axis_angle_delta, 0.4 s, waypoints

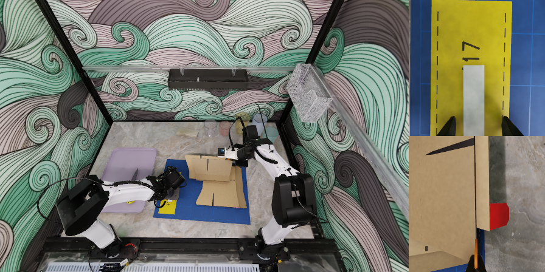R 364 -194 130, 32 40 -86, 95 -6 32, 2. L 244 101 20, 41 -2 -91, -3 -100 1, 42. Camera -127 -68 887, 65 1 -76, 1 -100 0

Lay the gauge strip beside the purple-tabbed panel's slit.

right gripper: 0.0
left position: -0.2 0.4 -0.5; rotation: 0.48 0.87 0.06 0.4; gripper: 4.1
